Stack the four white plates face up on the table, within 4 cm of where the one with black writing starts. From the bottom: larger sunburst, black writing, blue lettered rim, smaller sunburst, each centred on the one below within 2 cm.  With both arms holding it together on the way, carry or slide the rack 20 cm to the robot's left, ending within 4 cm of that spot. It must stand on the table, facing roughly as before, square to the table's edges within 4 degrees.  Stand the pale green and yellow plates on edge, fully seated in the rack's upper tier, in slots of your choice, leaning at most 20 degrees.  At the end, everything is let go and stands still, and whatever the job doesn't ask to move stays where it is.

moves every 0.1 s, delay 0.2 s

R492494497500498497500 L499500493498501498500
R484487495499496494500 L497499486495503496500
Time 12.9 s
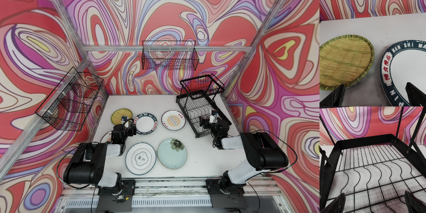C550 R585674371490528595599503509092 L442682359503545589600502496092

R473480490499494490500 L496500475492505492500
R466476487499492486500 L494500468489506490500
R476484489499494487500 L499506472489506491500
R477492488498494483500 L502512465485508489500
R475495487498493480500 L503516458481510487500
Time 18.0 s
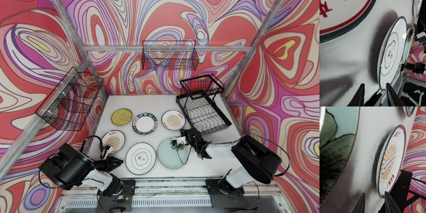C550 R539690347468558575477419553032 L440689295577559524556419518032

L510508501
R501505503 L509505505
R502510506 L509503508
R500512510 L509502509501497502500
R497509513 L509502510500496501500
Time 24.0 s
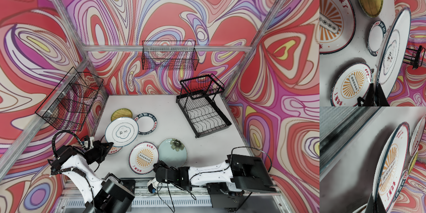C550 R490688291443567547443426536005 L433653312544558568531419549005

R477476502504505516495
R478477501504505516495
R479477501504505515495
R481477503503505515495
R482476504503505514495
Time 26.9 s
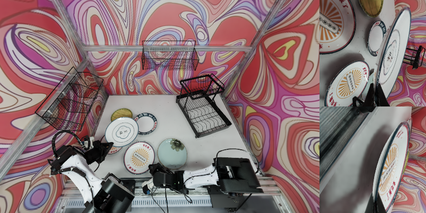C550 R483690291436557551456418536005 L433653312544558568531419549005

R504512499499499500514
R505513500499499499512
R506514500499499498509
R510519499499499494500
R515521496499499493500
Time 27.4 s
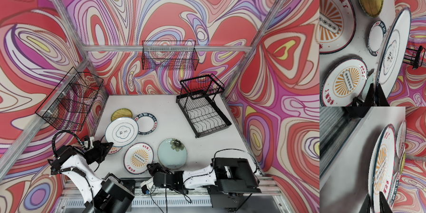C550 R481688291432553551461415536017 L433653312544558568531419550005

R518522494499499492500
R522521492499499492500
R524517490499499492500
R525510489499499493500
R526504489499500494500
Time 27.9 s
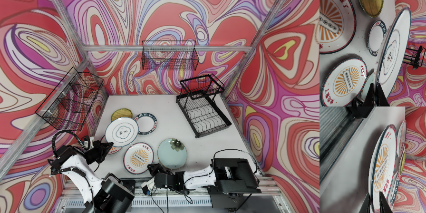C550 R482690290432553551461415536017 L433653312544558568531419550005

R528499488499500494500
R532503487499500492500
R532507494496502490500
R529509501493504490500
R525513510488507492515
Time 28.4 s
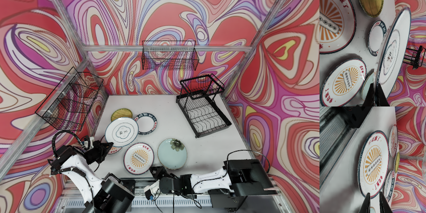C550 R486681285429549551466413536017 L433653312544558568531419550005

R523517515484509494515
R520521519480511496509
R517522518478511498500
R513521516476510500500
R511519515475510502500
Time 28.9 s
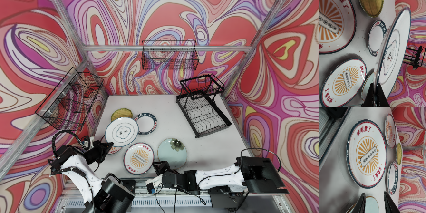C550 R490677291432552552476417551031 L433653312544558568531419550005

R510519514474510503500
R510520513474510503500
R510521513474510503500
R509521513474510503500
R509523512473510503500
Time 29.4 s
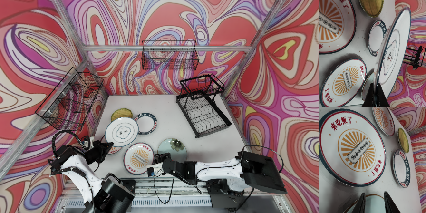C550 R491678301434555551498431572031 L433653312544558568531419550005

R509525512472510502500
R510528511472510501500
R510531511471510501500
R511533510471510500500 L503504498500503500496
R511534509470510500500 L505509496500507500496
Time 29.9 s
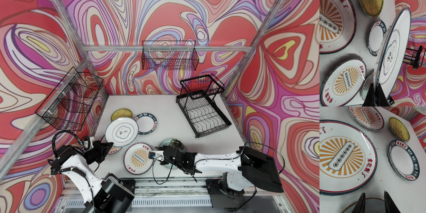C550 R491676311433557548521452585031 L433653312544558568531419550005

R511532509470510501500 L510516494500512500496
R510532509470510502500 L514522491500517500496
R511532508469510502500 L519528487499521499496
R511531508469510502500 L523531484499525499496
R511530507469509502500 L525531482499527499496
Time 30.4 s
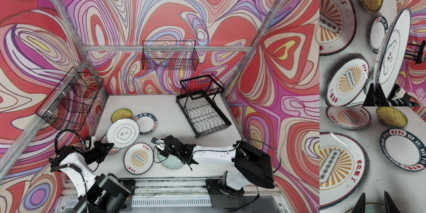C550 R492678321433560544541480589031 L433657311550558564536419546005

R511529506469509503500 L526530480500528499496
R511529506469509503500 L526528477500528499496
R511529505469510504500 L527527473500528499496
R511528505469510504500 L527527470500527499496
R511528505468510504500 L527527467499526498496
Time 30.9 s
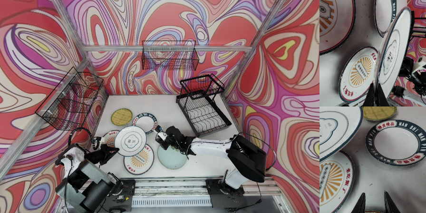C550 R494679331432561540556509582031 L438668307567559546548419533005

R511527505468510505500 L524528470498521497496
R511526505468510505500 L521529473498517497496
R511526504468509505500 L517520479498512497496
R511526504468509505500 L515511483497508497496
R511525503467509505500 L513502486496506496496
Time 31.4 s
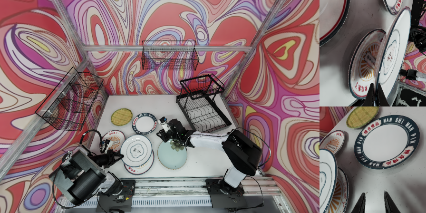C550 R496679340429560536565538566031 L443679301575559530556419519005

R512525503467510506500 L515499485495504494496
R511525502467510506500 L516498484494504493496
R511525503467509506500 L517498484493503493496
R511525503466509506500 L515497485493503493496
R511524503466509506500 L512495488494502494496
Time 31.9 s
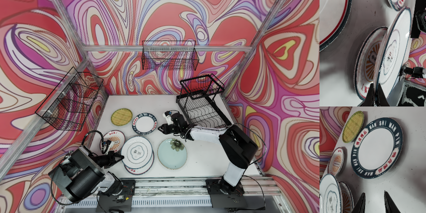C550 R498678349426558533567562542031 L443682300574560529559421515005

R511525503466509506500 L509495492496501495496
R509527502466509506500 L506496495497500496496
R507531501467508505500 L504497497498500497496
R505533499469507504500 L502498499
R504532494473504502500
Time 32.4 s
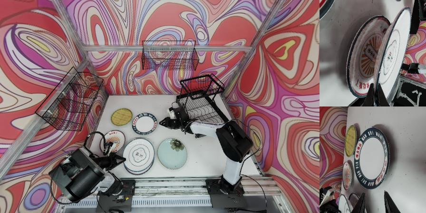C550 R500677358422555530561579512031 L446681297578558525555419517005

R502532491478502501500
R501531488482500500500
R501532488484499499500
R500531489486498498500
R499530491487498498500
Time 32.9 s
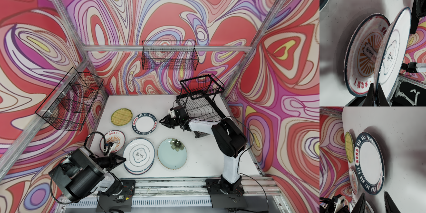C550 R500681362421555528555583493031 L447681297578557524554418518005

R499529491488498499500
R501527489489497498500
R502526487489497498500
R503524486490496497500
R503523486491496497500
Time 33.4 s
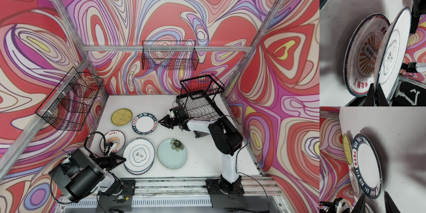C550 R499683363421555527554583489031 L447681297578557524554418518005

R503524486491496497500
R504524486491496497500
R504522487491497497500
R504516489493498497500
R504509493496499498500
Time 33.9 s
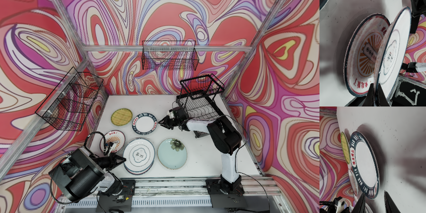C550 R498686362420556524554583487031 L447681297578557524554418518005

R503504497
R502503499
R502502500
R502502500
hold
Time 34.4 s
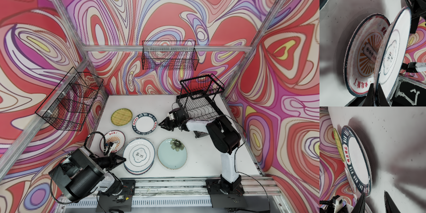C550 R499689360421558520556581483031 L447681297578557524554418518005

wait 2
R496506498 L498509497
R491510496 L496517493
R487514498 L497522493
R484515500 L497524494501501503496
R481510502 L497521497502503505496
R480504505 L497518497502503505496
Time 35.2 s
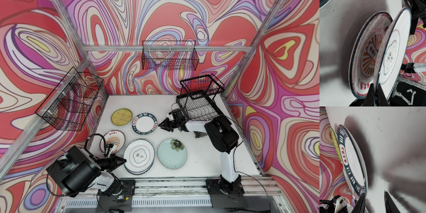C550 R498692359421559519556581484031 L447684296580555524551416521005

R481504505 L497513497502502504496
R482504504 L499510496501502503496
R485503503498502499500 L500506496501502503514
R486502503498502498500 L500504496500502502508
R490501502498502498500 L500503496500502502505
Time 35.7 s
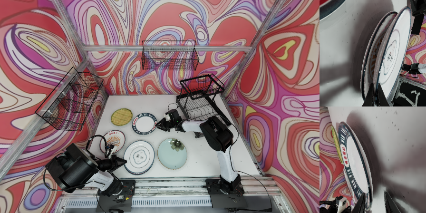C550 R492693361420557519555582486031 L446688296579556525553417519006

R493500501498502498500 L500503496
R495499500498502499500 L497503495
R495498500498502499500 L494503494
R495498500498502499468 L490502493
R495498500498502499468 L487502492499503502500
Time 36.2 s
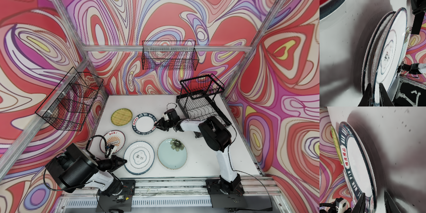C550 R490693362420557519556582486031 L446688296579556525553417519012

R495497501499502500487 L484500491499504503500
R495497501499502500495 L482498489499504504500
R495496501499502500495 L479493487499505504500
R495495501499502500495 L478487486498505503500
R496489501 L482484490498503504500
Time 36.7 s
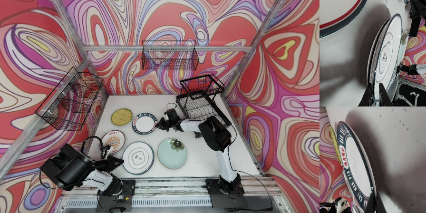C550 R490693361421558519556581485006 L441687296578555529552417519012

R497482500 L487482495497500505500
R498471501 L491488503496494506520
R498461500 L490494511496487506520
R497449498 L487500515497480504511
R496437497502500503495 L484504517498476503500
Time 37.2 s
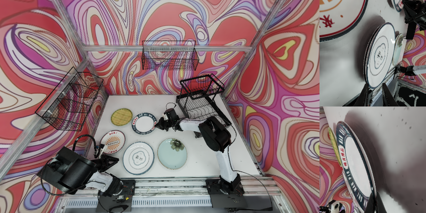C550 R489692361423561519558580482006 L436680296576557532552418522026

R492435486504499504495 L482508512499476503500
R487434477507498506495 L479510507500477504500
R483435475509498508495 L479510504500481505500
R483444469509498509495 L480511501500483506500
R485454467508498509495 L481511499500484507500
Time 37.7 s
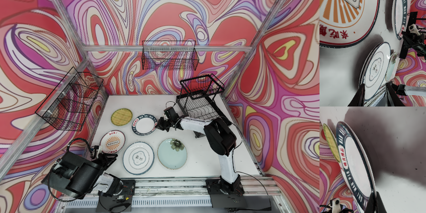C550 R490686354428568516564573476006 L433678301566555552541417537032

R488461465508499509495 L480512497500483507500
R488461480509500511495 L484511498500488508500
R486455483511500513495 L484511499500489507500
R484452480512499514495 L484512499500488507500
R484453470511498514495 L481513499500485507500
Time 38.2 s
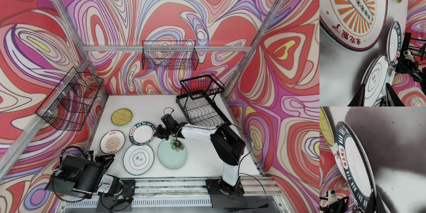C550 R488684338430571513567570476006 L429679301553554565531416544032

R484456478510497514495 L484512499499489508500
R485460477509497514495 L482511499499489508500
R488463477509499514495 L479511499499487507500
R490464470509500513495 L477511498499484506500
R489464478508499512495 L480510498499488506500
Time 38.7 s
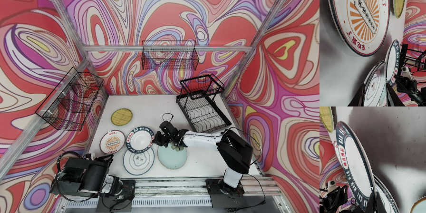C550 R486682325429569513566572479006 L426680301542553574524415547032

R489466476508498513495 L476510497499488506500
R491468476507499513495 L472510497498486506500
R494468472507500513495 L469510496498484505500
R492468480507500513495 L476510496498489505500
R491470484506499514495 L477513499498490506500
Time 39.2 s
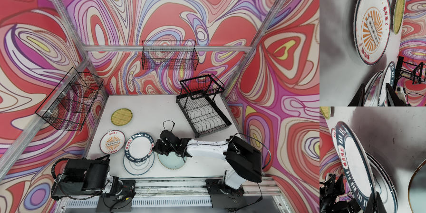C550 R487682311428568513566573482006 L420681301529552581513414550032

R490470490506500515495 L478517501497492506500
R490469492507501515495 L478519502497492506500
R489468492507501515495 L477517501497492506500
R488467495506501515495 L480515500497494506500
R488467500506501516495 L483513501497496507500
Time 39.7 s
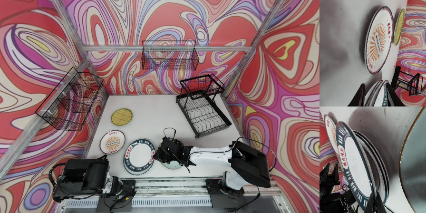C550 R488684301428569511567573484006 L416683301519551584505414551032

R486466504506501516495 L486513502497498507500
R486467506507501516495 L488513503498499507500
R486469505507501516495 L488512503498499507500
R486471504507501516495 L488512503498499507500
R486472503506500515495 L488511502498499508500
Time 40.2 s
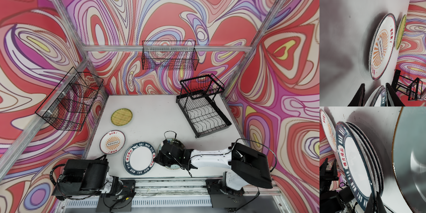C550 R489686298428568511567573484006 L414686303517551584502414552032

R486471504506500514495 L488510501498499508500
R486470505505500514495 L488508500498499508500
R486470505505500514495 L488507499498500508500
R486470505505500514495 L489506499498500508500
R485470505505500514495 L489506499497500507500
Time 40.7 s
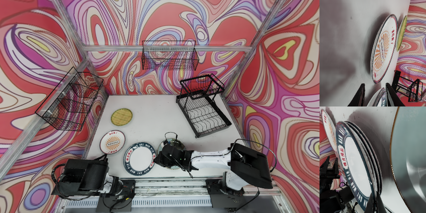C550 R489687297427567512566574484006 L414687304516551585502414551032

R485470505505500513495 L490506499497500507500
R485470506505500513495 L492505498498500506500
R486470506505500513495 L494504498498500505500
R487473505505500511495 L496503498498500503500
R490479504504500509495 L498503498
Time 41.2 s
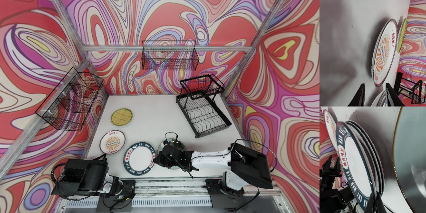C550 R488685297425565512563576485006 L412688304514552584505414552032

R493487503503500506495 L500502498
R496494502501500503495
hold
hold
hold
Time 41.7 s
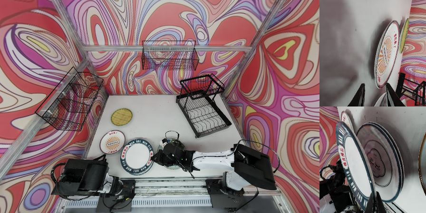C550 R485679299419557515556582488006 L411689304513554583507416553032

hold
R499510499499500497495 L503504506
R498519498497500494495 L506508512
R498524499498500494495 L505508516
R498528499498500494495 L498505517
R498522500499500496495 L492500517501497501500
R497516501 L490498516501496501500
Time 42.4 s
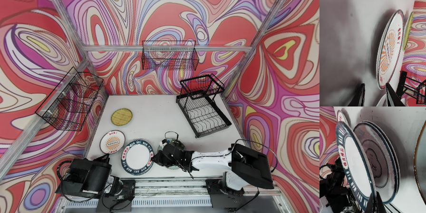C550 R485683298421560514559580487006 L415692306516554582508416554032

R496510501 L491498515501496501500
R497509501 L492498513501496500500
R499509500499500499514 L492498509501496500500
R500510500499500498507 L492498506500497500500
R501511499 L493498504
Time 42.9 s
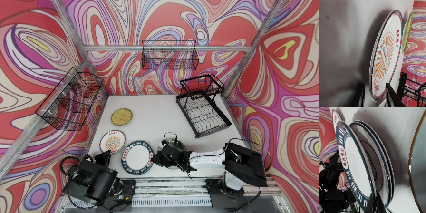C550 R485685298421560514559580487006 L415692311515554583508416553032

R503515498498500495500 L494498503
R508516497498500494500 L494498503501498501468
R511514497498500495500 L494498502501499501468
R515512496498500495500 L496498502501499501487
R519511495498500495500 L497497502
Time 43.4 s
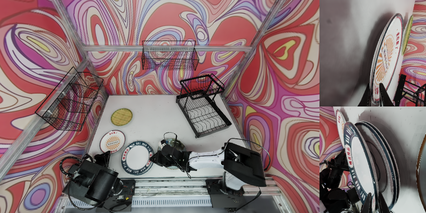C550 R483684299420558514557582488013 L415692312514554583506416554009

R524508495498500495500 L497497502
R525502495498500496500 L498496501
R527494495499500496500 L498490501
R529490496499500496500 L498484501
R534489496498499494500 L499474501
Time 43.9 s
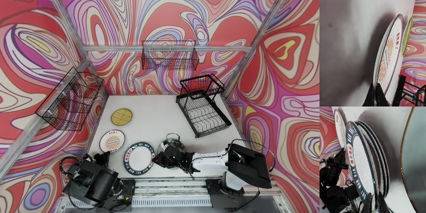C550 R488684297420558514557581488013 L414692312513555583506416554004

R538491497497498493500 L499465502
R547504498497498491519 L503463503503503498496
R557521496496497488519 L507465502503505497496
R560537492494496484511 L511471501502506495496
R560539490494495484500 L516477501503510496496
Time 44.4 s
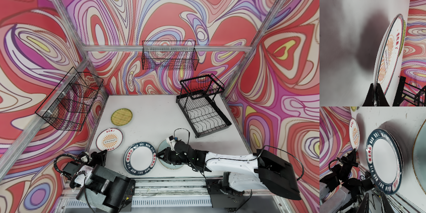C550 R496669300415549518548587490025 L412683312510556582509417555004

R558535489494495487500 L520481501504514497496
R560533489495495488500 L523483501505517498496
R546532486494495488500 L519484502506514498496
R544532483493494488500 L520484502507515499496
R548533482492494489500 L521484501508516499496
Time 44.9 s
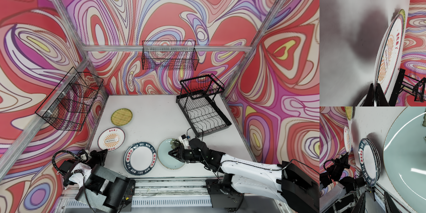C550 R514671303416551520550586491031 L416679311520558579513419557004

R557534483492496490500 L523484501508518499496
R545532481492495490500 L519484502509514499496
R542534476491494490500 L521483502509515499496
R544537475489493491500 L523482501508516498496
R551538477489495492500 L525482500507518497496
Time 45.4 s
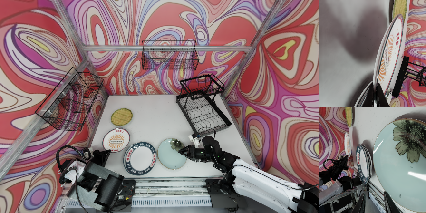C550 R529672304417551523551586494031 L421679310533558574523419554004

R550537480489494493500 L528482499507521497496
R546536479488492494500 L532483499506524496496
R533539482487491497500 L534486500506526496496
R518539484488489500500 L533489501506526495496
R500530482491489502500 L532492498505525495496
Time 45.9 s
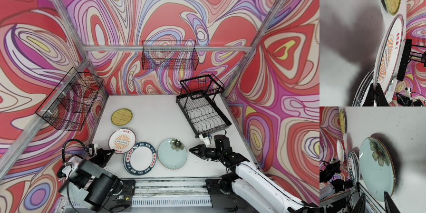C550 R548679309421555528555583491031 L429677310550557565537418543004

R492521484495491504500 L531492495505525496496
R492511485497494504500 L530490485504524498496
R494510482494496503500 L529487477502523499496
R498510480491497502500 L523486479501517497496
R499510478489498501500 L522485478499515495496
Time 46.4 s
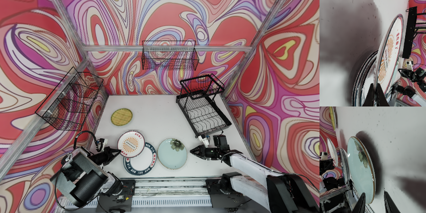C550 R549687310420556521556583494031 L438678308567557547552418525004

R500511477487498501500 L520485478498512493496
R500512476487498501500 L519485478498511492496
R500511477487498501500 L519485479497510491496
R500510481489499500500 L518484482497508491496
R501507486491499500500 L517487485496505489496
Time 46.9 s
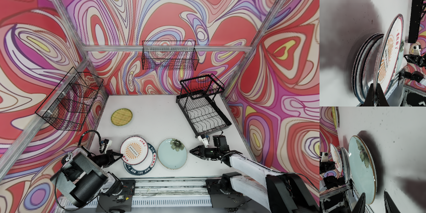C550 R549687309419555520555583495031 L442678302572560535559421514004

R501504491494500499500 L516489487495503487496
R501502495496500499500 L516491488494502486496
L517492488493502485496
L516491489494501486496
R500499503 L515489490495500487496
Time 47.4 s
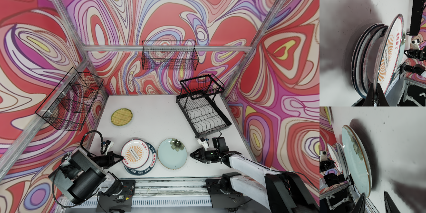C550 R549690304419556514555583487031 L443679299575560528559420512004

R500499503 L514488492497500489496
R500499503 L513487493497499489496
R500498503 L514487493497499489496
R500499503 L513487493497499489496
R500499503 L513486494497499490496
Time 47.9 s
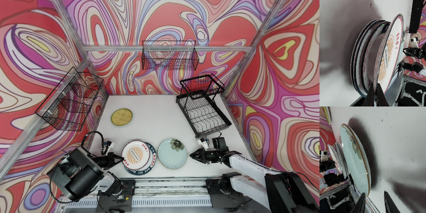C550 R549690304419557514555582486031 L444680298577559526558419512004

R500499503 L512486495497499490496
R500499503 L511487496497499492496
R500500503 L509489498497498493496
R500500502 L506492499498498495496
R500500502 L503494500499498496496
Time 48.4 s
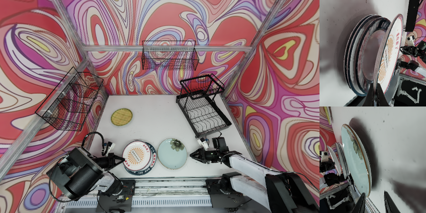C550 R548689304419556514555583487031 L446679296580555525553417513004

L502497500
hold
hold
hold
hold
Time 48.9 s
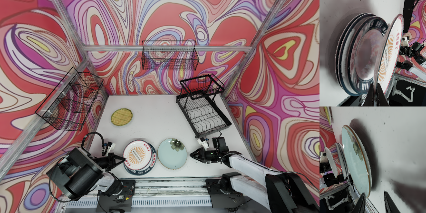C550 R549690304419557515555582488031 L447677296582551526549414515004

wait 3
R497504497 L507503497499501500496
R494507495 L515506495498501498496
R491507495 L513512495
R489509496 L506518499
R488507499 L498522503501499503496
R488506501 L496523505502499503496
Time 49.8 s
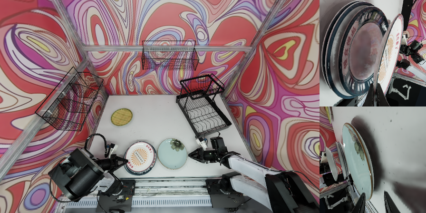C550 R546690304418556514555583490031 L451678294584549524546413518004

R489504502499503500500 L496521504502500504496
R489504502499503500500 L496518504502500504496
R491504502499503500500 L496514504502500504496
R493504501500503500500 L496510503501500503496
R496503501500503500500 L497507503501500502514
